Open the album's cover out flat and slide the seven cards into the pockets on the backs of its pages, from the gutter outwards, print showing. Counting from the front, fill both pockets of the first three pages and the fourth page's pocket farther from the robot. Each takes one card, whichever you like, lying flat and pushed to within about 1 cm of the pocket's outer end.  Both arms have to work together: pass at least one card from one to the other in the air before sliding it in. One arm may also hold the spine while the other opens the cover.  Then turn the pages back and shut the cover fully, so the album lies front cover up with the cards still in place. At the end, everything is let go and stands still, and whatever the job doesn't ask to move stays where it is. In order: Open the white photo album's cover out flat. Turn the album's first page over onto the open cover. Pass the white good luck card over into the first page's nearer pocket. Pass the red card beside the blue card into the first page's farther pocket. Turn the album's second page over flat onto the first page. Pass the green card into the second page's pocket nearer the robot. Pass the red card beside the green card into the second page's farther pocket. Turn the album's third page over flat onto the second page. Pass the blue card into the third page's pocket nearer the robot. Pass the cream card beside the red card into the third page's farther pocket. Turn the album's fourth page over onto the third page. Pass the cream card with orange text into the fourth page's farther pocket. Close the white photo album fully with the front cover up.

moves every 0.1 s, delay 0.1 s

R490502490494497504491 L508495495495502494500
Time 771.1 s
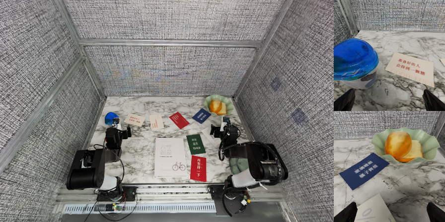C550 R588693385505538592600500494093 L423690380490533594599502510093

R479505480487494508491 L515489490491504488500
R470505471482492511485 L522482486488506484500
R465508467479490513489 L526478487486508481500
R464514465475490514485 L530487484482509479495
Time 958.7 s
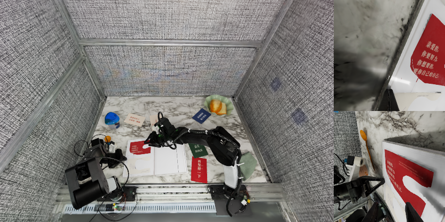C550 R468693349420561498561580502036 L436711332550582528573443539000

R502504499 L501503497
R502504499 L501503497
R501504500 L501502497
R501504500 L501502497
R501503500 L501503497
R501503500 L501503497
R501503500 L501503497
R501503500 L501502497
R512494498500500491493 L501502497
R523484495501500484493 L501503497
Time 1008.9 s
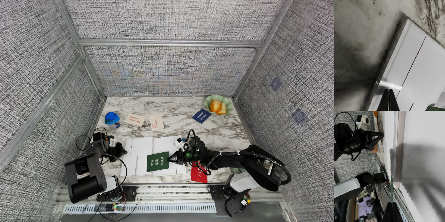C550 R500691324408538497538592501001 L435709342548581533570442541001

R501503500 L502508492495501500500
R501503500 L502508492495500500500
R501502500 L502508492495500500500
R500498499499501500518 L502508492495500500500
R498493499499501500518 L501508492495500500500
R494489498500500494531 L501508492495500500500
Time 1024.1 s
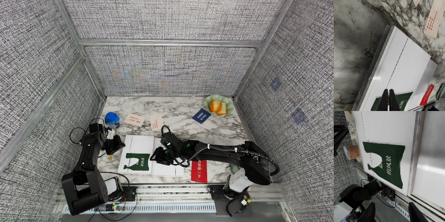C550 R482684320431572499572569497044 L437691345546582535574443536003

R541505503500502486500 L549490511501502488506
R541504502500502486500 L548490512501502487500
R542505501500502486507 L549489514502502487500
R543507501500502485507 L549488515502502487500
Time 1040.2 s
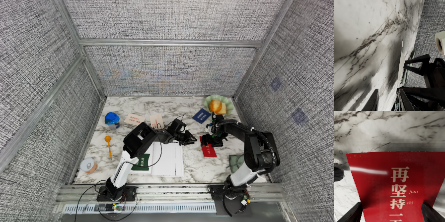C550 R565709354472596498596528507078 L547707361589545496546411505027

R499507489495498502500 L510490504502498498500
R499507489495498502500 L509490504502499498500
R499507489495498502500 L509490504502499498500
R499507489495498502500 L508491503502499498500
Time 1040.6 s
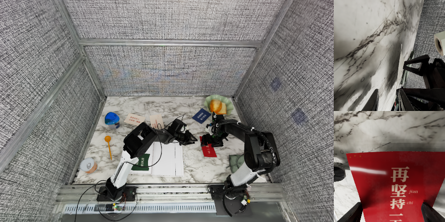C550 R565708354471596498595529507078 L549706361589545497545411504027

R499507489495498501500 L505495502
R499507489495498501500 L502499501
R499507489495498501500
R500507489495499501500
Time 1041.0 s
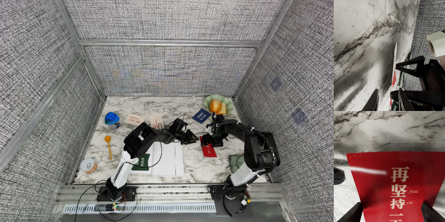C550 R565708354471596498595529507078 L550705361590544498544410504027

R500507489495499501500
R500507489495499502500
R500507489495498501500
R499507489495498501500 L508505501
R499507489495498501500 L516510502500501500500
R499507489495498501500 L522511500
R500507489495499501500 L524509497
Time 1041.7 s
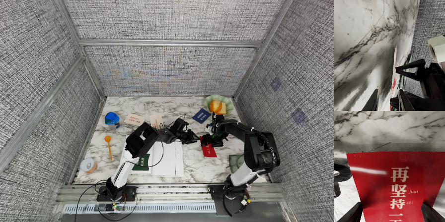C550 R565708354471596498595529507078 L553706363590544498544410503027

R500507489495499501500 L520504496
R500507489495499501500 L516500498
R500507489495499501500 L508501499500500501481
R500507489495499501500 L503503500499500501481
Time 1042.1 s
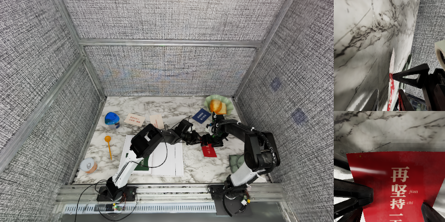C550 R565708354471596498595529507078 L560707362590543498543410502023

R499507489495499501500 L500504497499500502483
R499507489495498501500 L500502497499500501493
R499507489495499501500 L500501497
R501508490495499501500 L499503497
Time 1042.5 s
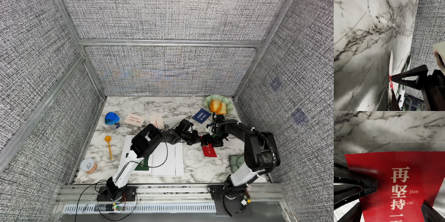C550 R565708354470595498595530507078 L560707363591542498542409502002

R501508490495499501500 L498506496498500503500
R500508490495499501500 L498506496498500503500
R500508489495498501500 L498506496498500503500
R499508489495498501500 L498506496498500503500
R502499490495498501514 L498505496498500503500
R503491490495498501512 L498506496498500503500
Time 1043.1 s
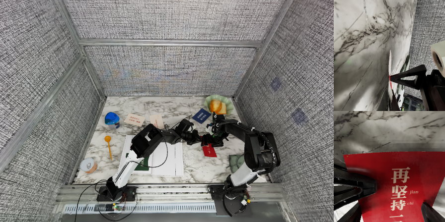C550 R565708354470595498595530507081 L561707363591541498541409502001

R507478491495499500509 L496500496498500502500
R511465493496499499500 L494495497
R511457499 L490481498
R510455501 L486469499
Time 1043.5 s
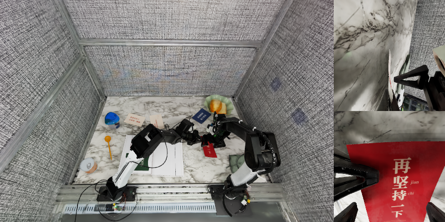C550 R567704352469595493595531506092 L561706362590543497543410502001

R503453499502502505500 L488472501
R496450499503505510500 L492476504
R490446500504508515495 L492458508504500495500
R485443502504510519495 L488437510505499494500
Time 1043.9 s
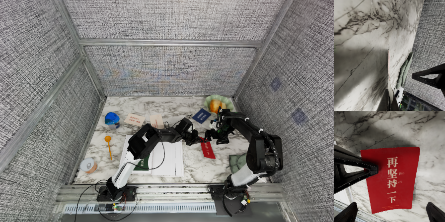C550 R568693353465594495594535503091 L558704359587548495549413507001

R483442502504512520490 L481435511505492490500
R482442503504512521493 L476439515506485485500
R481442502504512522490 L469456519505478482500
R480442503505513522493 L467466524505475481500
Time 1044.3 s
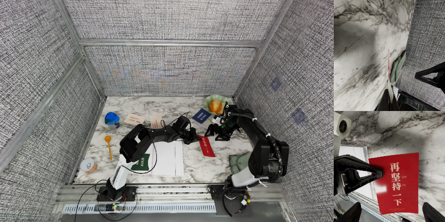C550 R564680354450587502587550495080 L552694357588548501547413512001

R478443504505513522490 L466463527506473479500
R476444505505513522494 L466452530509472476500
R472446508506513522493 L467443531511471474500
R468448510506513523495 L466441531512471473500
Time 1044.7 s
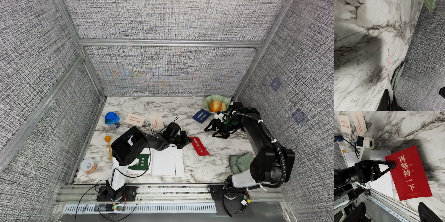C550 R559668355436576510575565485069 L539698358587545521539412526001

R466457513507513523494 L464443530511471473500
R464467513507512523500 L461445529510471474500
R466482513507512523500 L459446528510471474500
R469488516508513522500 L458445527511471475500
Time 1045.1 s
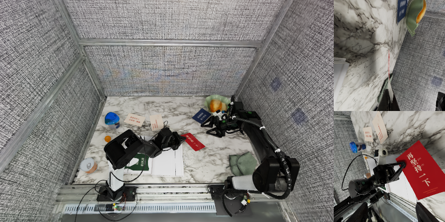C550 R549662356424562521557579475063 L527695361581534547520408533001

R473492518510513521500 L459447525511472475500
R477490520512512520500 L462448523511475477500
R482487521513510518500 L467450521510478478500
R485483520514508516500 L472452518510482480500
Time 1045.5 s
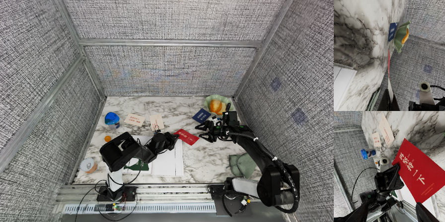C550 R543670357420551530542585468063 L518692364572527564505406534001

R487480518514506513500 L476455516510485482500
R489478515514504511500 L479458513510488484500
R491478513513503509500 L482461512510490485500
R493479511513503508500 L483462511509491485500
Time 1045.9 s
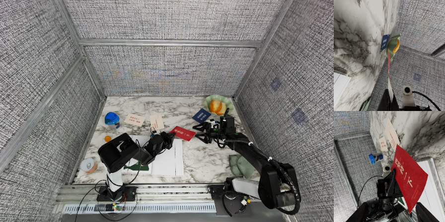C550 R540673360417542537531589467063 L512689367564522574494406533001

R493482510512503507500 L484462510509491486500
R493484509511503506500 L484463509509492486500
R494484509511503505500 L485463508509492487500
R496483509510503504500 L488464507509494487500
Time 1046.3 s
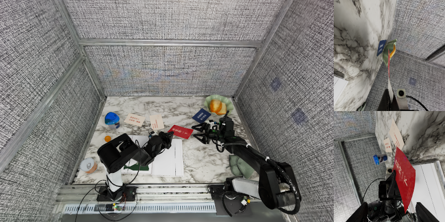C550 R538674360416537540525592469063 L509688368559520578489406532001

R497483509509502503500 L491465507509496488500
R498483508509501502500 L493466506509498489500
R498484507508501502500 L494467505509499489500
R498485506508501501500 L494467505509499489500
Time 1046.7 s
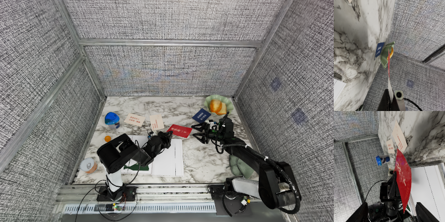C550 R537673361416534542523593470063 L508688368557519580487406531001

R498486505507501501500 L495467505509499489500
R499488504506500501500 L496469504508499490500
R500490503505500501500 L499474502507500492500
R500492502504500500500 L500482501505500495500
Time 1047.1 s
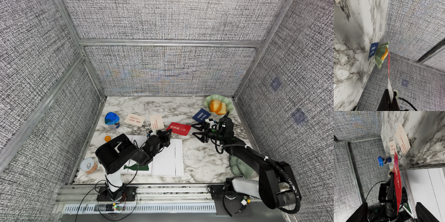C550 R537672362416532543522594474063 L506683369557512581482406527001

R500493501 L500490501504500497500
R500495500 L500496501
R500496500
R500498501 L500503500
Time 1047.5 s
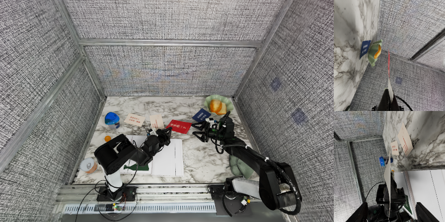C550 R537670363416531544522595476063 L506678370557506582477405522001

L500505500
L500506500
L501505500
L500505500
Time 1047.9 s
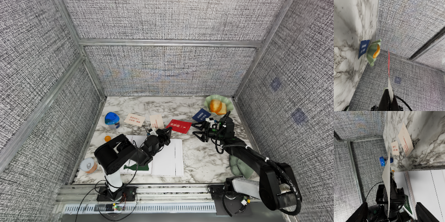C550 R537670363416531545522595476063 L506678370557505582477405522001

L501505500
L501505500
L501504500
L501502500
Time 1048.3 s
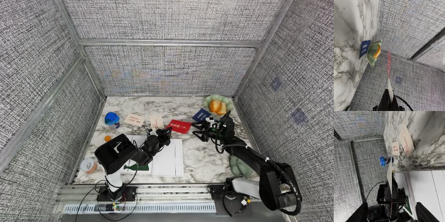C550 R537669363416531545522595477063 L506679370557506582477405523001

hold
hold
R494502501500500500493
R488504503500500500493
R482506505500501500491
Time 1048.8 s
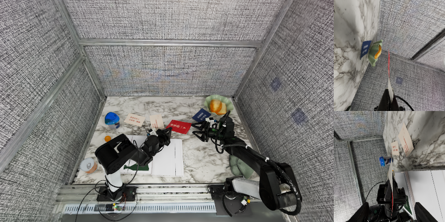C550 R536670363416531544523595477059 L506679370557507582478405523001

R481506507501502500494
R488501507501503501480
R496498507502503501483
R500497506501503501491
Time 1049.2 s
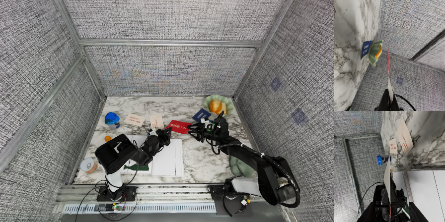C550 R531672363416533543525594477040 L506680370557507582478405523001

R500498504
R500498503
R500498503
R499498502500501502481
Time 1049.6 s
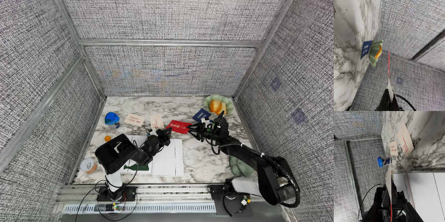C550 R531672364417533545524594477036 L506680370557507582478405523001

R499498501500500501481
R500499500500500501489
hold
hold
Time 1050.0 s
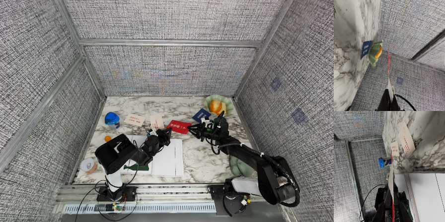C550 R531672364417531545523594477018 L506680370557507582478405523001

hold
R500501499500500500483
R500501499500500500483
R500501499500500500495
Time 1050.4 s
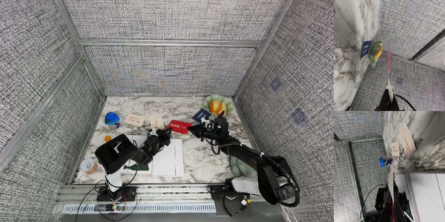C550 R531671365417531545523595477000 L506679370556506582478405523001

hold
hold
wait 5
L500501500499500500520
L500501500499500500520
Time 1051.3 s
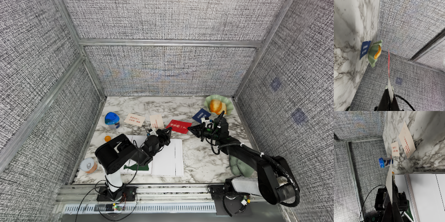C550 R531672365417531546523595477001 L506679370556507582478405523003

L500500500500500500515
L500498500
L500497500
L500497500
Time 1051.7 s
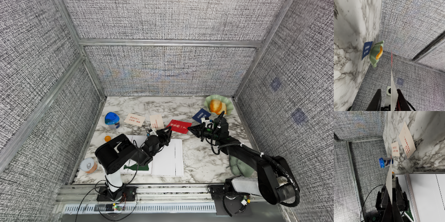C550 R531672364417531546523595477001 L506680370556508582479405524021

L491496487
L482495475
L476495469
R494503497500497499500 L470494471499504503500
R489504495501494498500 L465498477497507508500
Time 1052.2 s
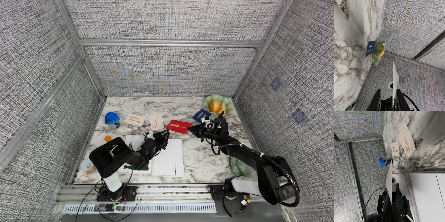C550 R531672364416531545523595477001 L501680364557509582480405525021

R488505495501493498500 L468504482496508511500
R487506495501492498500 L467515481493510515500
R486506496501491498500 L469527477489513520500
R486504497502492498500 L472531477488512519500
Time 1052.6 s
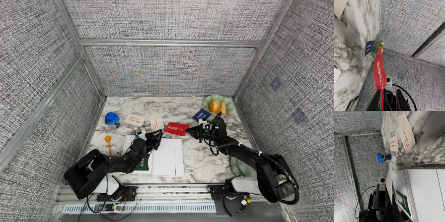C550 R527674361414532539526594478001 L489675360560513579488404525021

R485502498503491498500 L471532474487514520494
R484500498504491498500 L470538471485516521494
R486499499504492498500 L472537472486514519500
R485500498503491498500 L472533470486515519500
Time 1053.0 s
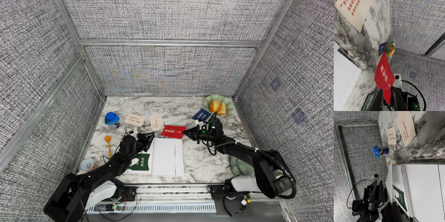C550 R523676359411533532528594481001 L478677356562526574503405530015

R484501498503491498500 L472531469486517519500
R485502498502492498500 L474523473488515516500
R485503497502491498500 L474519471489516516495
R485503497502491498500 L474520467488518516495
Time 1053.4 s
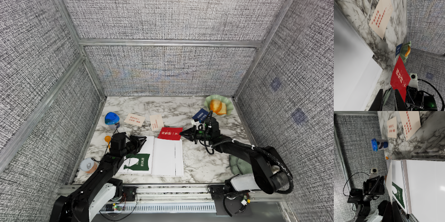C550 R518677357410534525531594485001 L467683352562543566522410538014

R486502498503492498500 L476517470489516514500
R485503497503491498500 L475516469490517514500
R484503496502491498500 L474517466489518514500
R486503498502492498500 L477514469490516512500
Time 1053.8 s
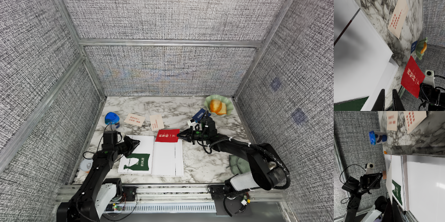C550 R514678356408535519534594489001 L456686347560558555540419542011

R485504497502491498500 L475512468491517513500
R485504497502490498500 L475513465490518513500
R486504497502491498500 L477509469492516511500
R485504496502491498500 L475509469492516512490
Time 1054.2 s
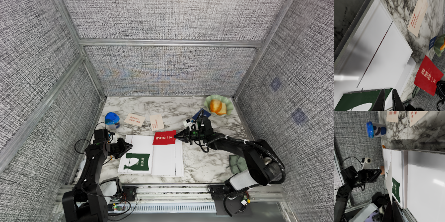C550 R510679354408536511536593493001 L445689342556571544555429544011

R485505495502491497500 L472511467490516514490
R486505497501492498500 L474509470491514513500
R491503499501494498500 L486521476493511509500
R496502501500496499500 L498532480494508504500
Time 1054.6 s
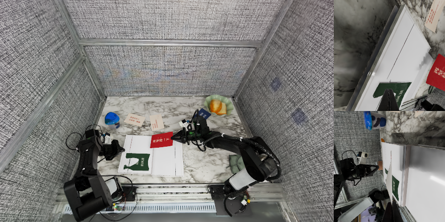C550 R505680352408538504538593498001 L435692337550580534569440540000

R498501502 L502537484495505501500
R498501502 L501536487495502499500
R498501502 L499529493
R498501503 L498527494
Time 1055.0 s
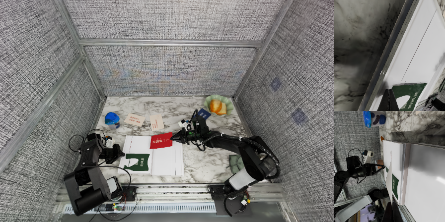C550 R505681351408538503538592499001 L435701334550582529572442539000

R498500503 L500520493
R499504501 L500518493
R500506501 L501516492
R500508500 L501518491497500499500
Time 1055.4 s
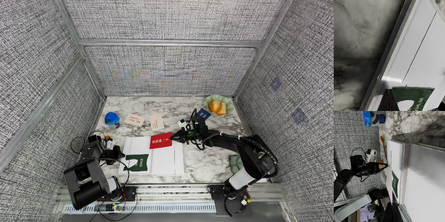C550 R504681352408539502539592499001 L434706335549582530573442538000

R501509500 L502514489496500499500
R501509500 L502511489496500499500
R501509500 L503508488496499499500
R501512499 L503508487495499499500
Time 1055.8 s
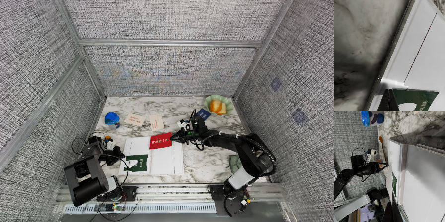C550 R504683352408539501539592498001 L433709336549582530573443537000

R502513498 L504508486494499499500
R502510498 L504508486494499499500
R502507498 L504508486494499499500
R502504499 L504508486494499499500
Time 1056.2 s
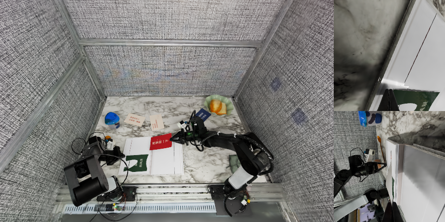C550 R504685352408539501539592498001 L433709336549582530573443537000

R502504498 L504508486494499499500
R502505498 L504508486494499499500
R502505498 L504507487494500499500
R502504499 L504507487494500499500
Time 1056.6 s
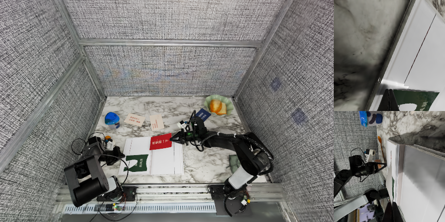C550 R504685352408539501539592499001 L433709336549581531573442536000

R501502500 L504507487494500499500
L504507488494500499500
L504507487494500499500
L504507487494500499500
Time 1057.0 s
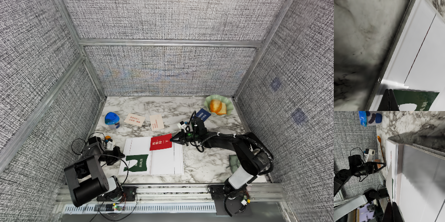C550 R504686352408538501538592499001 L433709336549581531573442536000

L504507488494500499500
L504507488494500499500
L504507488494500499500
L504507487494500499500
R499507499 L504507488494500499500
R497512499 L504507487494500499500
R497515499 L504507487494500499500
